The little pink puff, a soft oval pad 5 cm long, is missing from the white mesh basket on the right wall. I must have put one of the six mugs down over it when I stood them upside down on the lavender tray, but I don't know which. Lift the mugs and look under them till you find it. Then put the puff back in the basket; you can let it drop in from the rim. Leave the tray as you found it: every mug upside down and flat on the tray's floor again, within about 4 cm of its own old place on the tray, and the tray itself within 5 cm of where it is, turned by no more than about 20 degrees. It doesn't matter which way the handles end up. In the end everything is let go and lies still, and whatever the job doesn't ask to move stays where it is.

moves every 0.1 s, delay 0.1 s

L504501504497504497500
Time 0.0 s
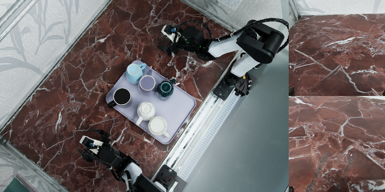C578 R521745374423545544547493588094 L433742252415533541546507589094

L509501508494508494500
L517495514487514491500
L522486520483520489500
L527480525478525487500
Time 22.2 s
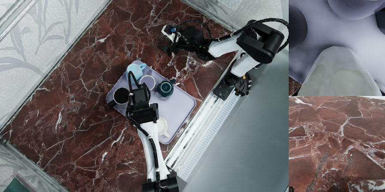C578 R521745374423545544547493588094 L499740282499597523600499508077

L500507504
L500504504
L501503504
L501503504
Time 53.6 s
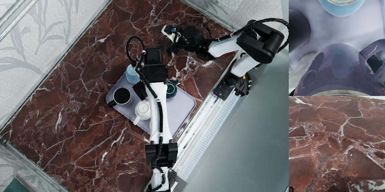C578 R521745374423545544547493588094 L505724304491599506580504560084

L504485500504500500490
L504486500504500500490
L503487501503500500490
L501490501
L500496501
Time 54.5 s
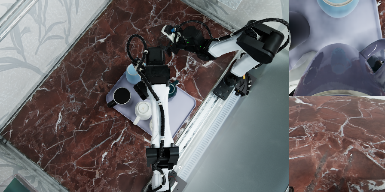C578 R521745374423545544547493588094 L506720305491599509580502560084

L500503500
L500503500
L500503500
L500503500
L500503500
L500503500
L500503500
L500503500
L500502500
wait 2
L497507505501500500490
L494513509502500500490
L491527518504501501490
L489537528508501502490
L489547530509501502490
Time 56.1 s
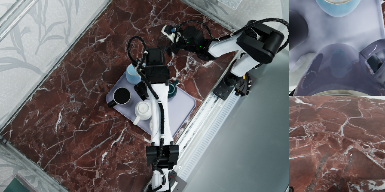C578 R521745374423545544547493588094 L506725305491599508580502560084

L491551530509500502490
L494546525508501502490
L495540521506501502490
L496529512503501501490
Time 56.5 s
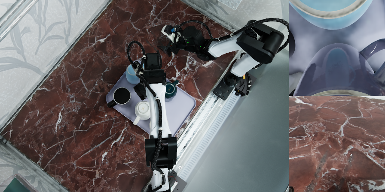C578 R521745374423545544547493588094 L505740309491599512580500560084

L497521505501501501490
L498513503
L497508503
L497504505
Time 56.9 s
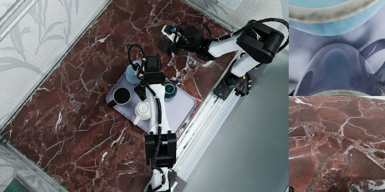C578 R521745374423545544547493588094 L505745309491599512580500560084

L497504504
L497504504
L497504503
L497504503
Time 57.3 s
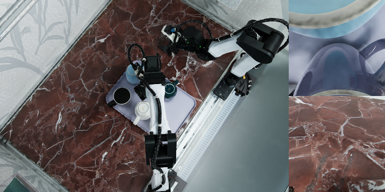C578 R521745374423545544547493588094 L505745310491599513580499560084

L498504502
L498504501
L498504500
L498502500
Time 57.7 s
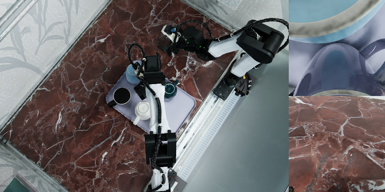C578 R521745374423545544547493588094 L505746311491599514580499559084

L498502500
L498501500
L498501500
L498501500
L498501500
L498501500
L498501500
hold
L498501500
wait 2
L499501499499499500514
L499501499499499500510
L500501499499499500508
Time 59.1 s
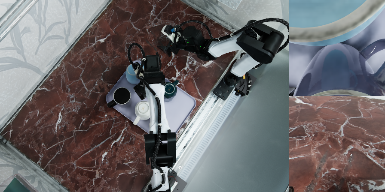C578 R521745374423545544547493588094 L504746311490599513580500560089

L504498499
L505486497
L505476495499500498500
L505457491497500498500
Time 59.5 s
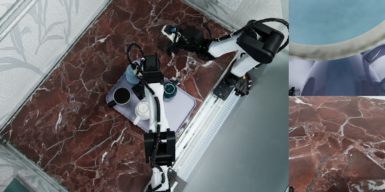C578 R521745374423545544547493588094 L503746311489599513580501560093

L506443486494500498500
L501444492496506498500
L496454498497512498500
L484480513500524499500
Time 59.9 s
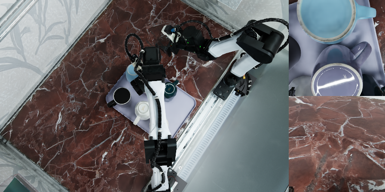C578 R521745374423545544547493588094 L502727314488598518581499559093

L475498527504533500500
L473507532506537500500
L475505537509538500500
L484498533510531501500
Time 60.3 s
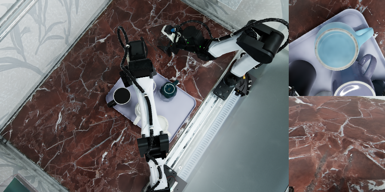C578 R521745374423545544547493588094 L491726320491597523593500538093

L492493527509524502500
L502493516506516500500
L508494511505511499500
L509498505503507497500
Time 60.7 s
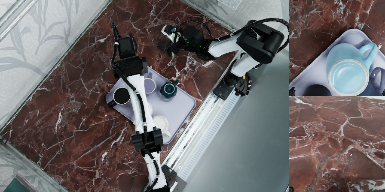C578 R521745374423545544547493588094 L484725327492595531598502519093

L509500504502505497500
L509499503502504497500
L509498503502503497500
L508499503502503497500
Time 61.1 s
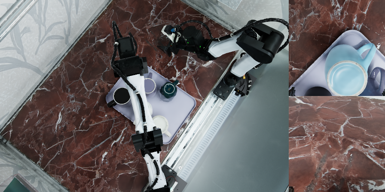C578 R521745374423545544547493588094 L485725328494595531599502516093

L506497502501502498500
L504496501
L503495501
L501495500
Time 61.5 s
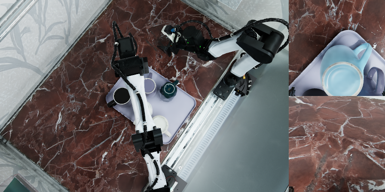C578 R521745374423545544547493588094 L486726328496595532599499514093

L500495500
L500497499
hold
L500501498
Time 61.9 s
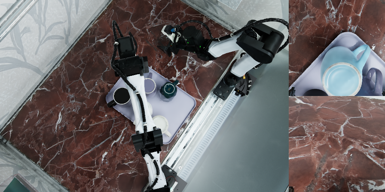C578 R521745374423545544547493588094 L486725329496594533599499514093

L500502498
L499501499
hold
L501507505502499501500
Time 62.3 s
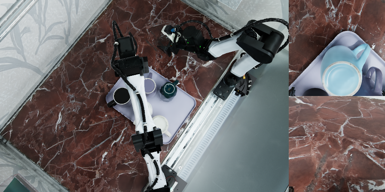C578 R521745374423545544547493588094 L486725328496594533599499514093

L502512512505499501500
L502530513506499501500
L501536515508499502500
L501531509507499501500
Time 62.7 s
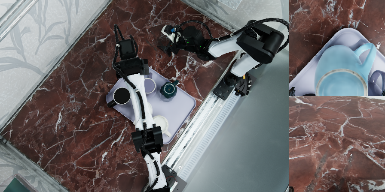C578 R521745374423545544547493588094 L487735328497596529599499514093

L499522506505499501500
L498505507506499501500
L498493507506499501500
L499489507506499501500
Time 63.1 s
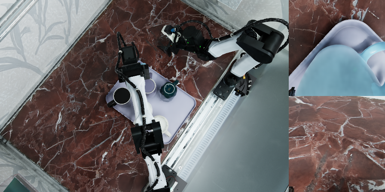C578 R521745374423545544547493588094 L487746327498596528599498513093

L499488505505499501500
L499489503504499501500
L499489502504499501500
L499490502503499501500
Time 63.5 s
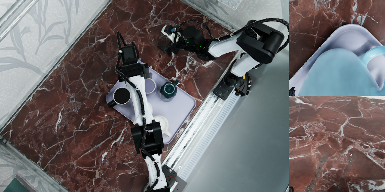C578 R521745374423545544547493588094 L487746328497595530599499513093

L499493502
L499497501
hold
hold
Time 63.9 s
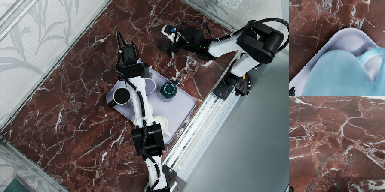C578 R521745374423545544547493588094 L487743329497594533599499514093

L500501500500500500465
L500501500500500500465
L500501500500500500481
L500500500500500500483
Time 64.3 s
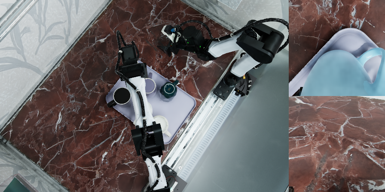C578 R521745374423545544547493588094 L487743329497594533599498514075

L500494498499500500483
L500488496499500500483
L500471491497500500490
L500454485496500501490
L499432480
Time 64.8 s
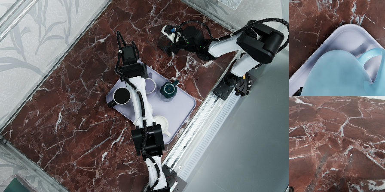C578 R521745374423545544547493588094 L487741327497595530599499514075

L498423475499500503490
L500427467498500503490
L501431462498501503490
L503449470500501501490
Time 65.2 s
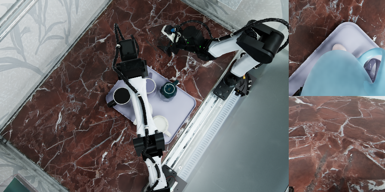C578 R521745374423545544547493588094 L487722323494595530599501515075

L505465481502502500490
L503481491
L502489497
L501493498
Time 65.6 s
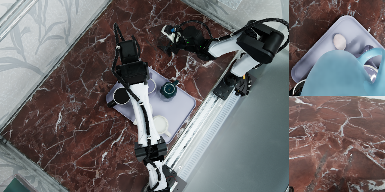C578 R521745374423545544547493588094 L488712317494595530599502515075

L501493499
L501493499
L501493499
L501493499
L500493499
L500493500
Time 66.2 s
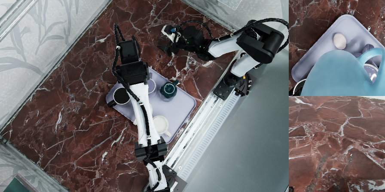C578 R521745374423545544547493588094 L488712317494595530599502514075

L500495500
L500498500
L499498501
L499498501
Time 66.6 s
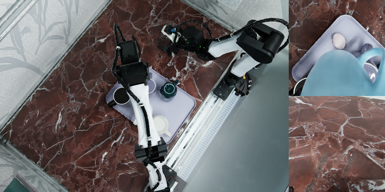C578 R521745374423545544547493588094 L488711317494595531599502513075

L499498501
L499498501
L500498501
L500498501
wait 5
R499501497498502497500 L497498496502500500490
R498502494496503494500 L493496491504500499490
R491499485491505488486 L485496472504501499490
